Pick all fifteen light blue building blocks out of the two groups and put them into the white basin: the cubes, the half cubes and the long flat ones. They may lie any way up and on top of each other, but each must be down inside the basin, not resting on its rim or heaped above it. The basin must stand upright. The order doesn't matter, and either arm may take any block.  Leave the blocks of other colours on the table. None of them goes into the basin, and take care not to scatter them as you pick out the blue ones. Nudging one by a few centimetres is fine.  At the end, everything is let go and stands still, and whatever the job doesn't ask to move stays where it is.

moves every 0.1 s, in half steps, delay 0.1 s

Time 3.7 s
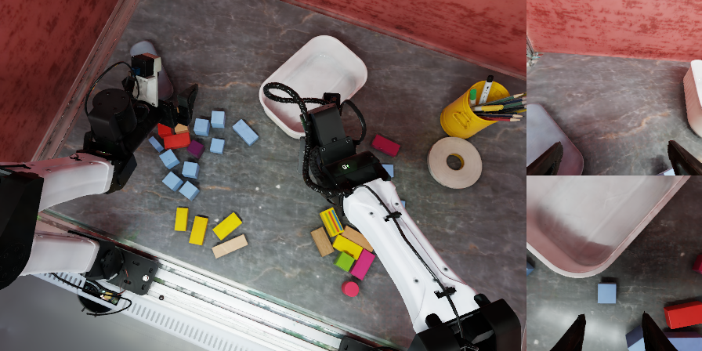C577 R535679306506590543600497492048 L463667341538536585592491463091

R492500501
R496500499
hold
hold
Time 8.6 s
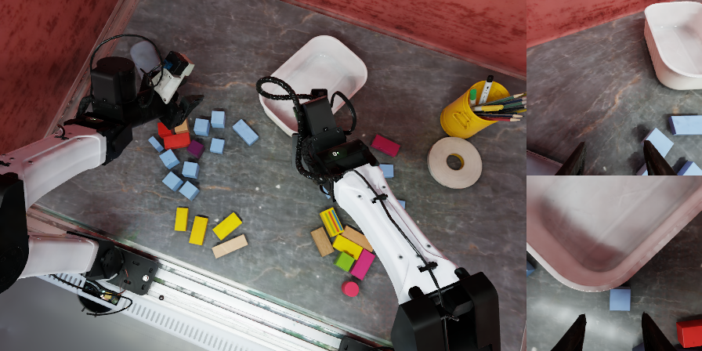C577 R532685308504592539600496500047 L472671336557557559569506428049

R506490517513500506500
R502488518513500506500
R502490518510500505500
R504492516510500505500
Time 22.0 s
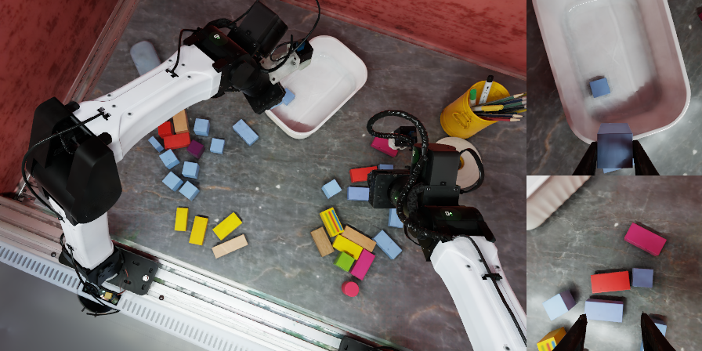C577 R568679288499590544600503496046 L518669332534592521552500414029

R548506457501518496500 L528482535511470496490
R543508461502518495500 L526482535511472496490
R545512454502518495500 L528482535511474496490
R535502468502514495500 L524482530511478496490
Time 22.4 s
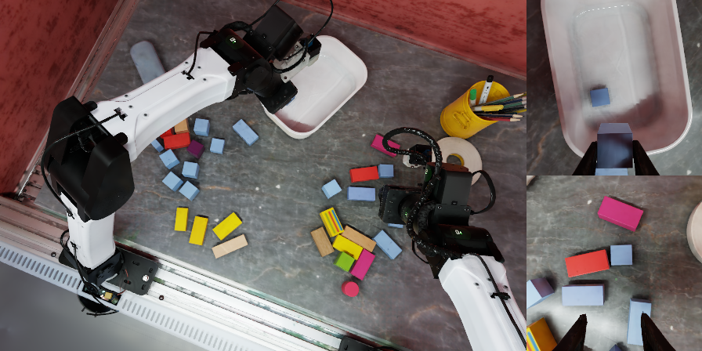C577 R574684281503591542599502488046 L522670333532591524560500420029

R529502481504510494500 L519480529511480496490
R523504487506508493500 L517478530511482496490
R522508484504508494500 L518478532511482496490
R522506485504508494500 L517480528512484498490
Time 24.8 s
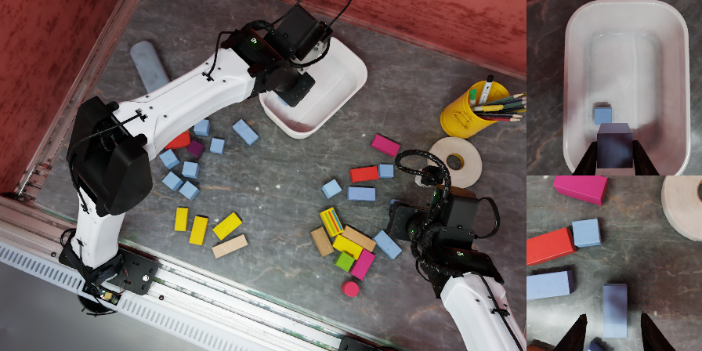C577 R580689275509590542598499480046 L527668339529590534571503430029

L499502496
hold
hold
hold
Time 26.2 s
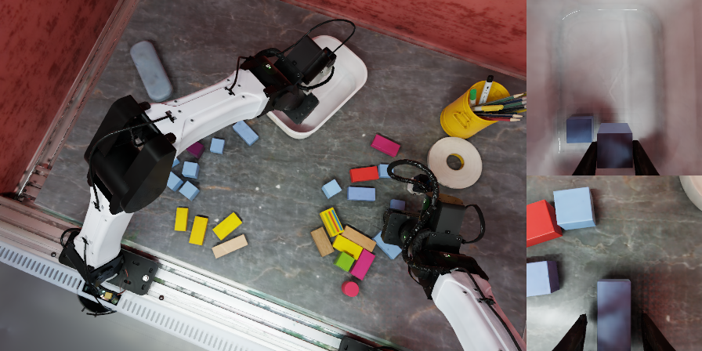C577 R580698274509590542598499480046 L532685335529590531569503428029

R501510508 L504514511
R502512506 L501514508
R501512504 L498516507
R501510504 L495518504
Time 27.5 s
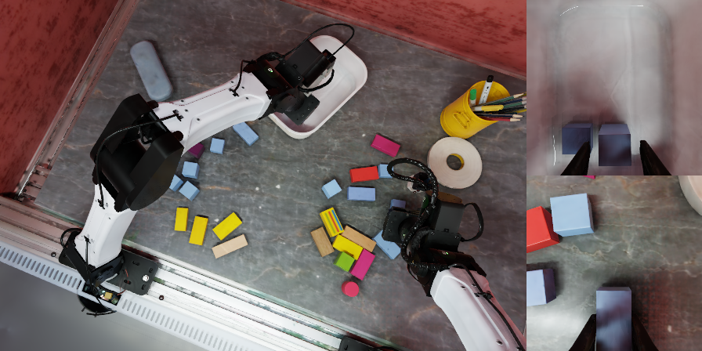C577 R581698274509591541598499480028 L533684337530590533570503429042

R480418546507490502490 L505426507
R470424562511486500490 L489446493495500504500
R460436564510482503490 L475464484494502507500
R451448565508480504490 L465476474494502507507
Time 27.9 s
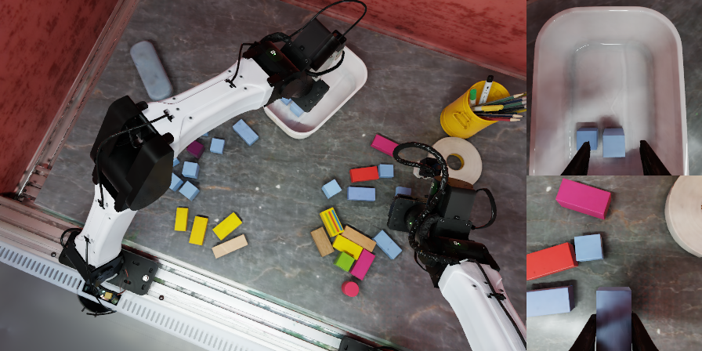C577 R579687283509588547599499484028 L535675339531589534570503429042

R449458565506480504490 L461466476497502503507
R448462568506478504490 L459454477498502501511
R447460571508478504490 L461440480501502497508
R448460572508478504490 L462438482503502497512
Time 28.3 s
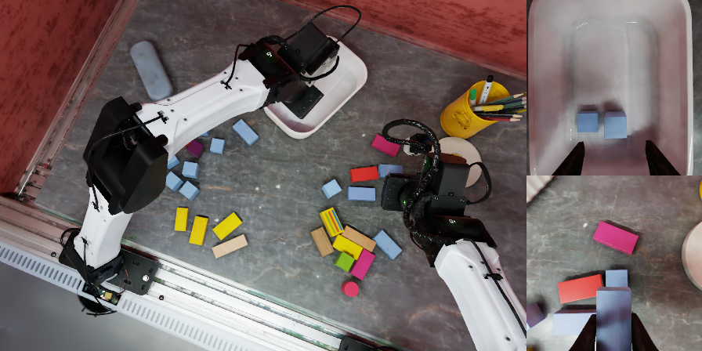C577 R573682294504587550600500493028 L530674336528591532570503429056

R448460572510478505490 L459446481503502497508
R446462573510476505490 L456456480501504497511
R446464573510476505490 L456462480501504497508
R443466576510476505490 L456466480501504496512
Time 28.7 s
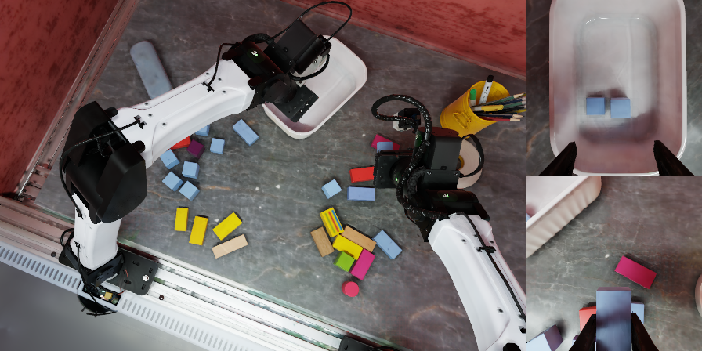C577 R567678306498584554600501502028 L524671333527591532570504429070

R441466577510476505490 L458466479502504495508
R440470575510476505490 L463470480504504492500
R440470575510474505490 L465472481504504492500
R440474573510474505490 L468478482504504492500
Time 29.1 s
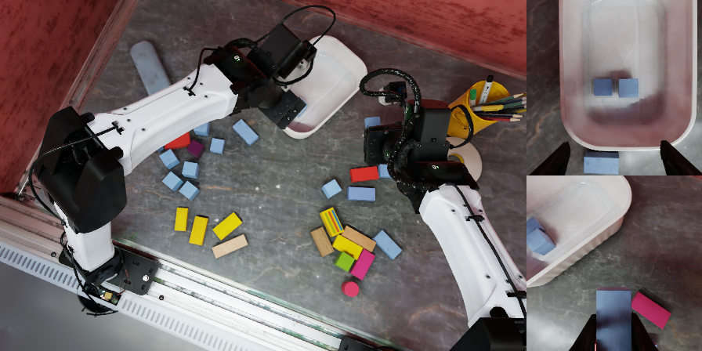C577 R561675318492581558599501512027 L517671330526592531570505429078

R440474575510474505490 L468482482504504492500
R438476574510474505490 L465492481505504492500
R438478574510474505490 L465498481505504490500
R437480572510474505490 L468502482505504490500
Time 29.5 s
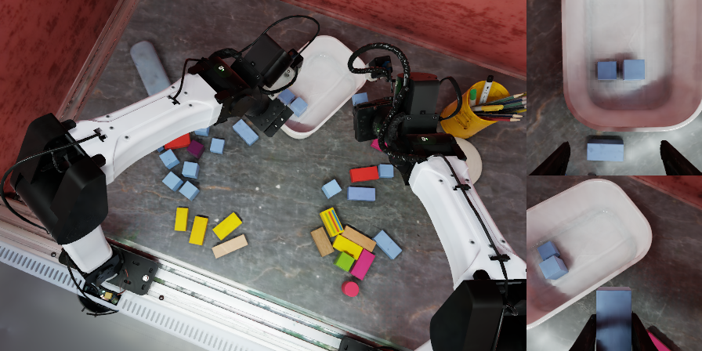C577 R554673331485578561598501522027 L511674326525592531570505429078

R437482572510474505490 L471502485505504490500
R436486570510474505490 L473504484507506489500
R436488570510474505490 L473506484507506489500
R448490545506480504490 L484494491507506489500
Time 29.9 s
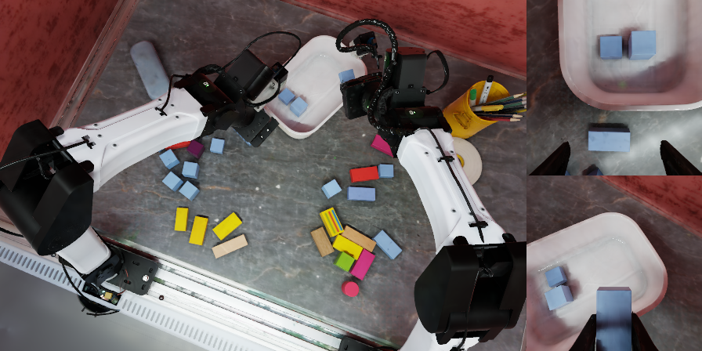C577 R548673344478574564595501531027 L504679322525592530570505428078

R450492538506480504490 L488492496507504489500
R452492532503480503490 L490492497507504489500
R451490541506480504490 L486496492505504490500
R457492527503484503490 L491492493504504492500
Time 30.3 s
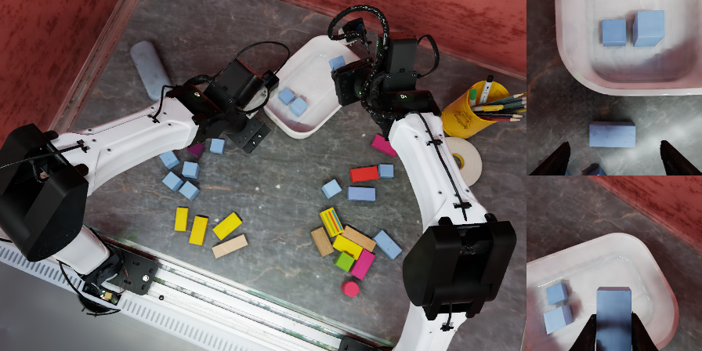C577 R544673351474572565593500537027 L502682321526592531569504428078

R459496517501486504490 L497490497505504492500
R461496514501486504490 L502488499505504490500
R463492520504486505490 L499492498504504492500
R464494518503488503490 L499492498504504492500
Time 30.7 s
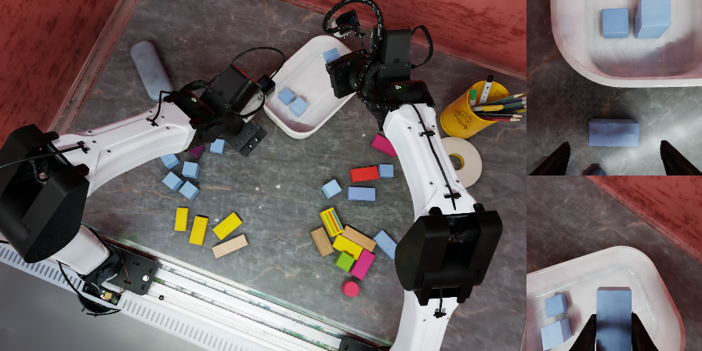C577 R542673354471571564591500541027 L501684321527591531569504428078

R465494515503488503490 L499494498504504492500
R464494513501488504490 L499496496502504493500
R462494514501488504490 L499496496502502493500
R466494511501488504490 L499496498502502493500
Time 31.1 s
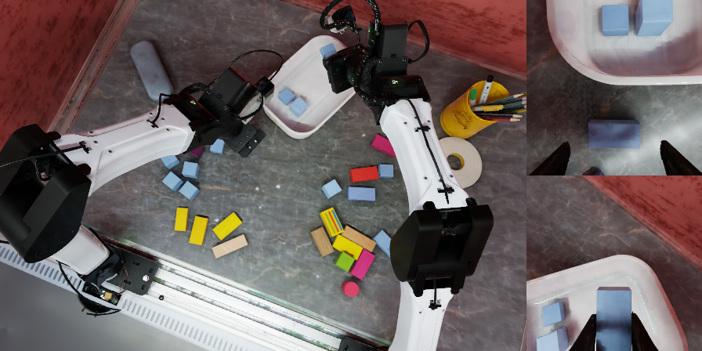C577 R540674357470570565590499543027 L501685321527591532569504428078

R467494504501490504490 L499494496502502495500
R470494498499492504490 L499492496
R471492498499492504490 L499490498
R474492499501492504490 L499492496
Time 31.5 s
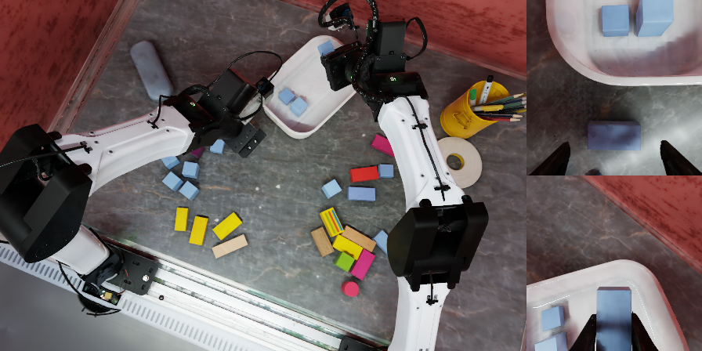C577 R539674358469570564590499544027 L501686321528590532569505428078

R474492499501492504490 L499492496
R474492499501494504490 L499490496
R477492500501494504490 L502486499
R484494502 L503486501
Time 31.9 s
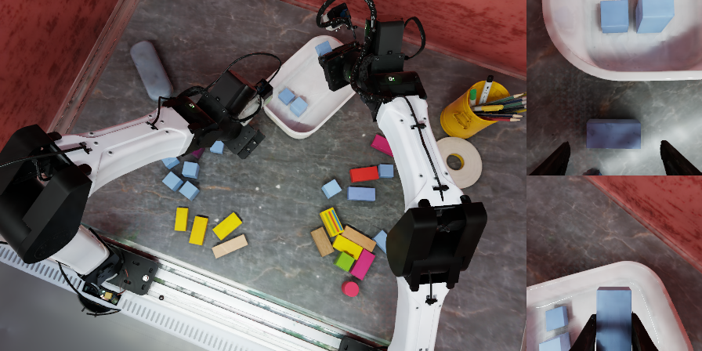C577 R537673358467569564589500546027 L500685320529590532569504428078

R494498500 L503492501
hold
R506504498
R506504498
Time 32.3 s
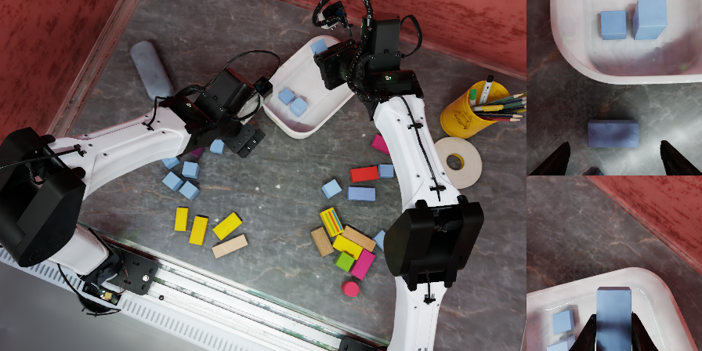C577 R535673358465569564588500548027 L501684320530590533568504427078

R506504498
R504504499
R504504499
R502504499
R502504499
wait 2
R498532505 L499516503498502501500
R495560510 L498532505
R495586515 L498546505498504501500
R496600518 L498560501
R495582517 L501560497
R494558517 L504550499
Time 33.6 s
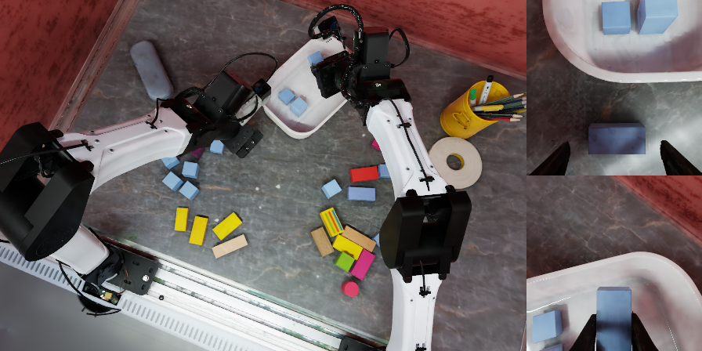C577 R535689358466572561588502547027 L500690321530590532568503426078

R493524515508502499490 L505534502
R494504517511502500490 L504526501
R495496515509502501490 L502522499
R495496510508502499490 L501522497
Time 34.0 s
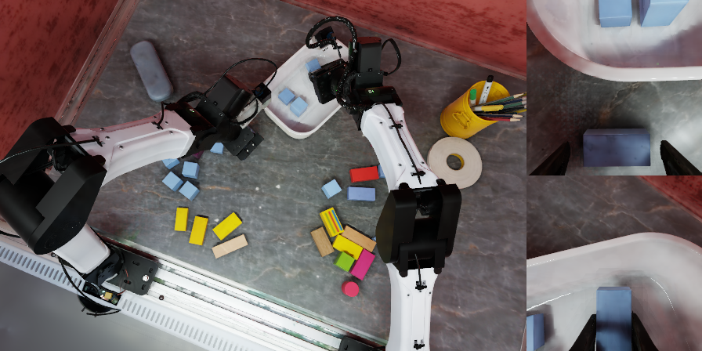C577 R535693359465571562588502548027 L500692321531589533567503426078

R496500508 L499522496
R496502506 L499522496
R496498506 L498522494
R496498506 L498518494
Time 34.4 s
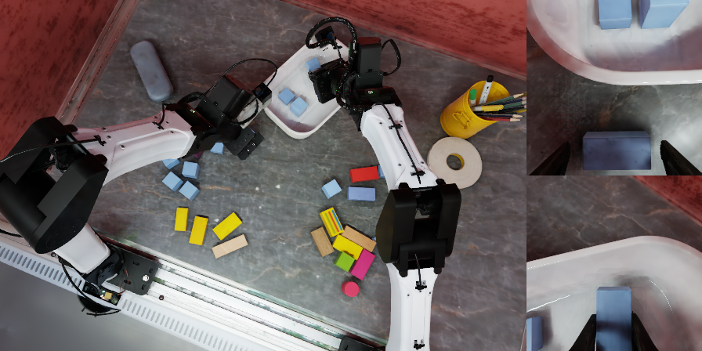C577 R535693360465570563588501548027 L501693321531589532567503426078

R496500506502502499514 L499510496498500501471
R497500503502502499514 L502502499500500500471
R501500502500500500511 L502500499500500500485
R503500503 L500502500500500500491
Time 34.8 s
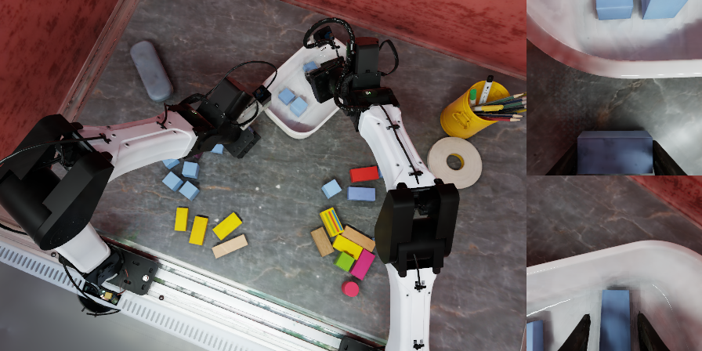C577 R534692360466569564588500547040 L500694321531590532567503426060

L500500500500500500491
L500500500500500500491
R500454513 L503470501
R498406524 L503440503
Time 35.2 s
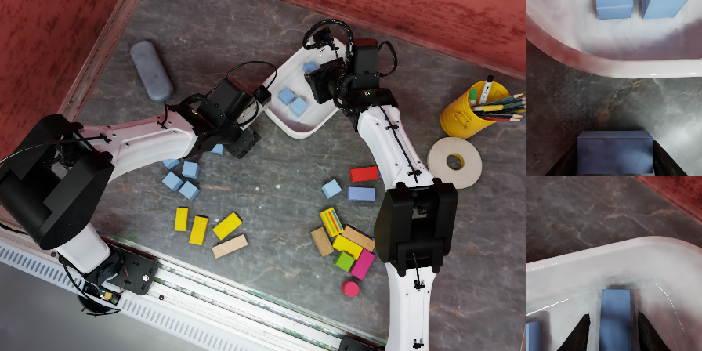C577 R534694360466570562588501547040 L500694321531590532567503426060

R499390504 L508414505
R504406471495500498500 L512390510
R511452426483500494500 L523380517506500493490
R514450410482500492500 L526386518506500493490
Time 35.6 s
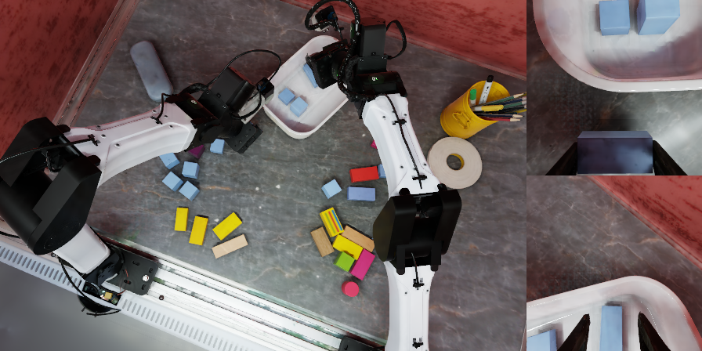C577 R534683360466571562588501547040 L502684323530590531567503426060

R512428406491498493500 L533404520506500493490
R509406414497498492500 L539414524506498493490
R508406416502496493500 L550430533507498491490
R508418416502496493500 L561448537507498491490
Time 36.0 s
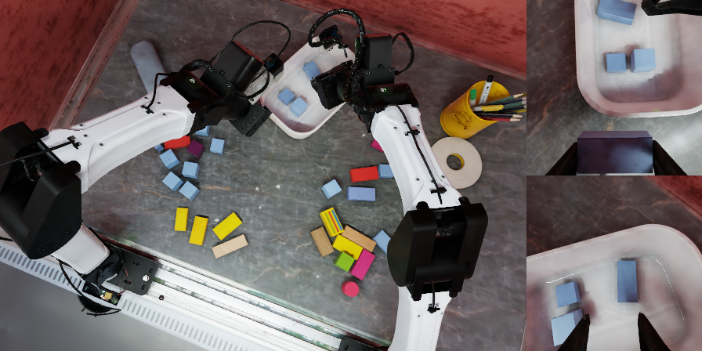C577 R537679346469577555589503546040 L508670329535587536567503426060

R507440408497496492505 L564474540505496492490
R506452406495496491505 L565484542506496493490
R507460404495496491500 L566482546507496491490
R507462402495494491500 L570476551510496488490
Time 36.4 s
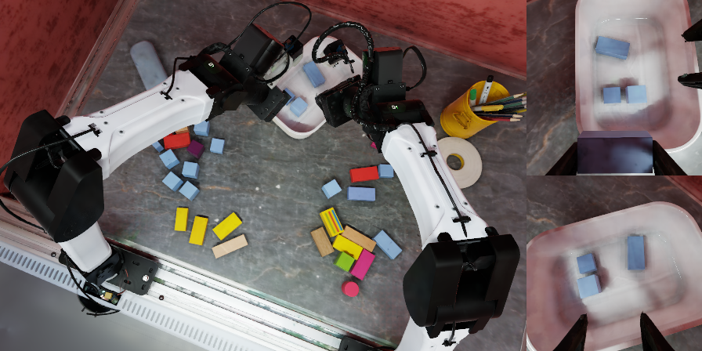C577 R538676332471581551588502547045 L518669335538585537567502426060

R508468401495496491500 L572474552512494487490
R509474403495496491500 L575474553514494486490
R509482403495496491500 L578474555516494486490
R509488403494494489500 L576474557516494486490
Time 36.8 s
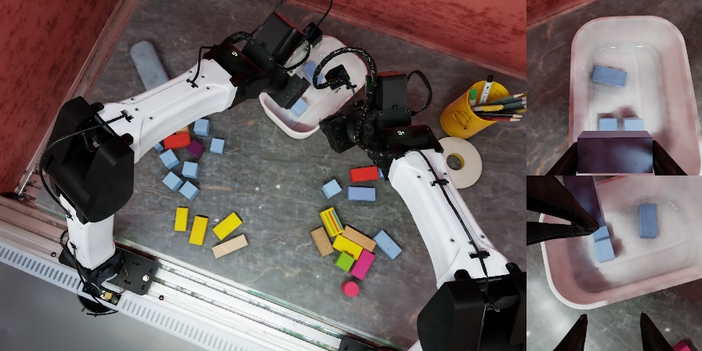C577 R540676317474585546588502547045 L529669343542581541568502427060

R508496405495494491500 L573478559516494486490
R508502405495494491500 L572480557516494486490
R506496430497496492500 L553480540513494489490
R506500436500496494500 L550482537513494489490
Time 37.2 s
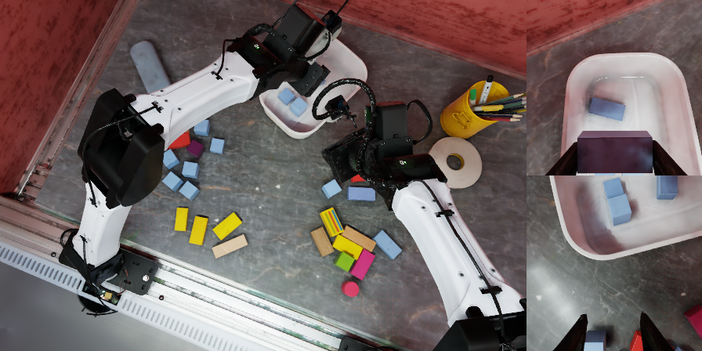C577 R541680303477589539588502548045 L538670351545577545569502427060

R506502440502496495500 L548482533513494489490
R508510433501496496500 L550482537512494487490
R504498454503496497500 L538484529511496490490
R500496472508496497500 L532484524509496490490
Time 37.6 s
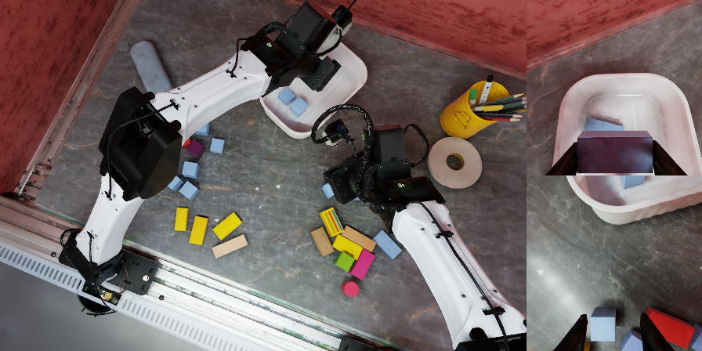C577 R543685294478591536588502548045 L543671354547575547569502428060

R499496481508496497500 L532480522509496490490
R501500478508496497500 L534476524511496490490
R501498478506496498500 L532476522509496490490
R500494483508496499500 L528480518508496493490
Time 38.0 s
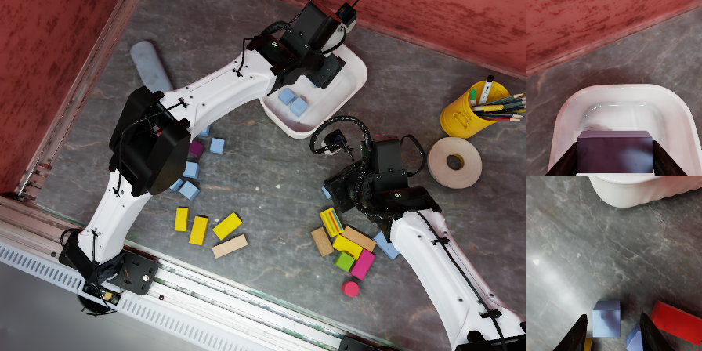C577 R543689290479591535588501548045 L547672357548573549569502428060

R499490485508496499500 L525480516508496493490
R497490486508496499500 L522482513508496493490
R497490486508496499500 L522482513508496493490
R499490485506496500500 L524482514508496493490
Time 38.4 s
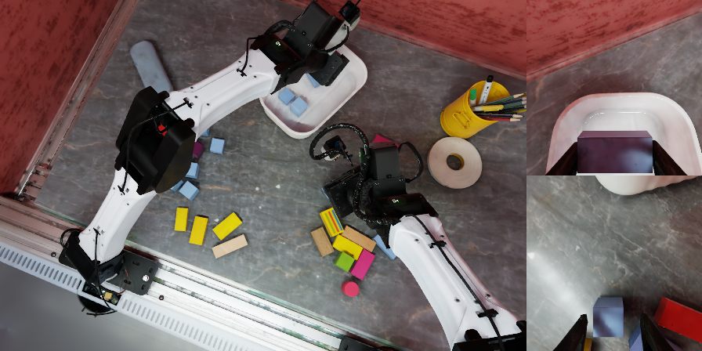C577 R543691289479591535587501548045 L548672358549572549569502428060

R500486489506496500500 L522478513508496493490
R499480492506496500500 L519476510507496495490
R500478494506496500500 L515476507507496495490
R499480492506496500500 L514476508507496495490
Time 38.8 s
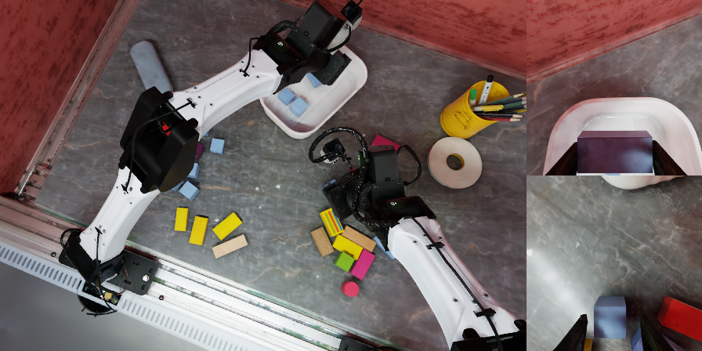C577 R543692288479591535587501549045 L550672359550571550569502428059

R499480492506496500500 L510482505505496496490
R499480492506498500500 L510482505505496496490
R498482494 L510484505505496496490
R499488496 L508488504
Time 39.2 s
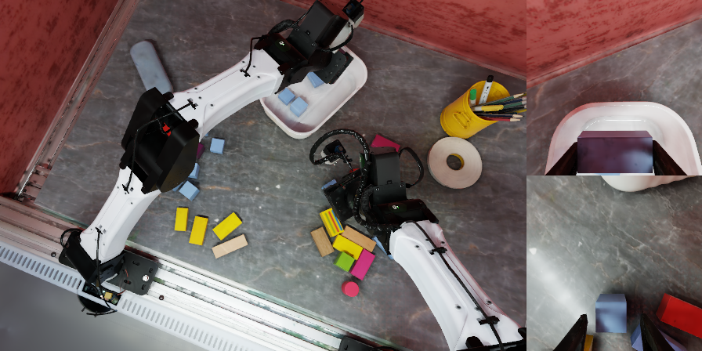C577 R543690288479590538587500549045 L551670359550570552570503429060

L503494503
R501504496 L499498504
R501504497
hold
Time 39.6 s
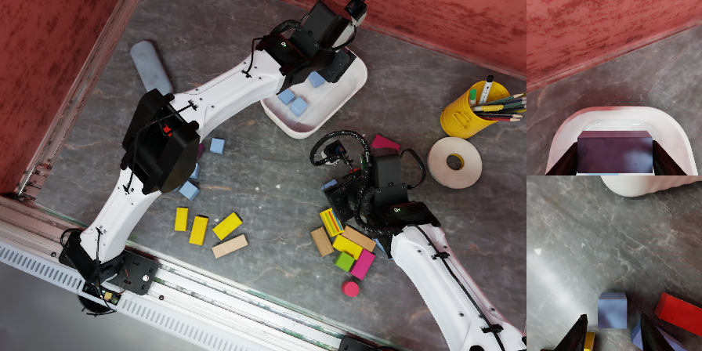C577 R543689288479590538587499550045 L551669360550569553571503430060

hold
hold
R497510499 L504530505
R496520499 L509560507
R496528499 L512586509
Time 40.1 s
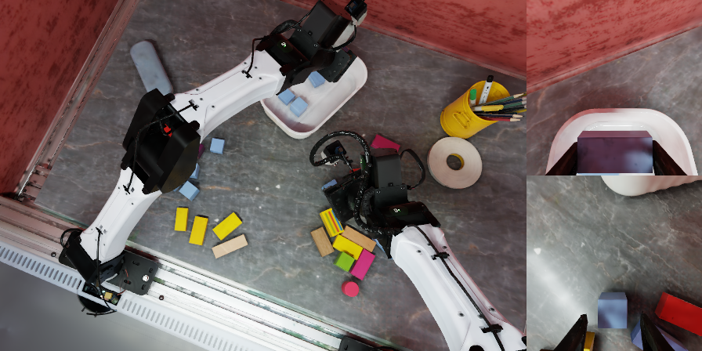C577 R543690287479590538587499550045 L552671361551567554571503430060

R499534503 L511600507
R499536504 L508592504
R499538504 L504578501
R499532504 L502550499
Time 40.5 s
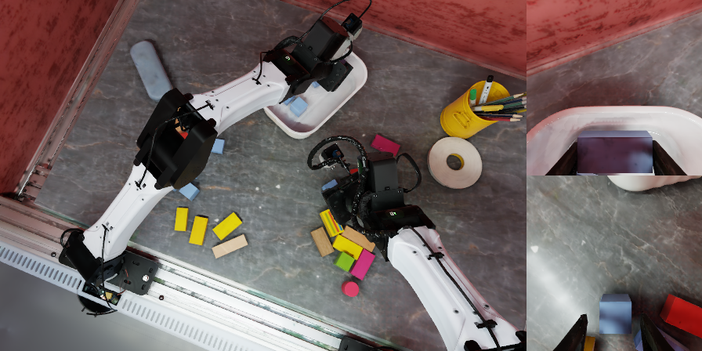C577 R543693287479590539586499550045 L553686362550569553571503430059

R499526504 L501530497
R501520504 L501514497
R501520502 L501510497
R502520499 L498512494
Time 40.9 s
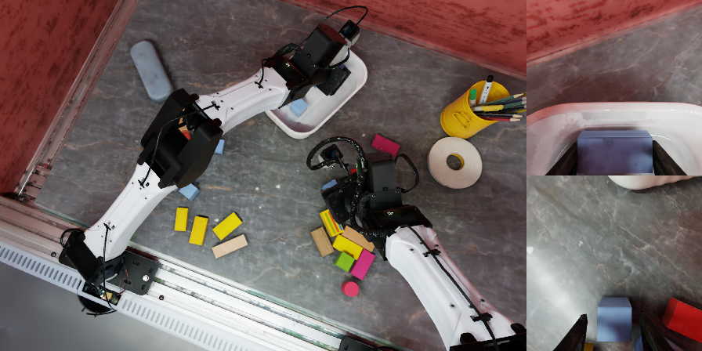C577 R543693288479589539586498550045 L554688362550568554571503430059

R501520497494502500500 L497516492
R501518497494502500500 L495516493
R502510499 L495518493
R501502502500502500474 L495516493495502504514
